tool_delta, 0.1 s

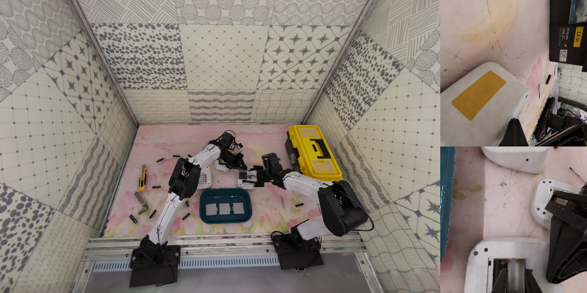R 153 826 432, -60 73 34, 0 -42 91, 18. L 152 838 493, 79 58 -20, 54 -81 -22, 0. Camera 902, 2 80 61, 100 -2 0

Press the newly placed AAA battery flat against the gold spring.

R499506503500471505499 L499489502503500496500
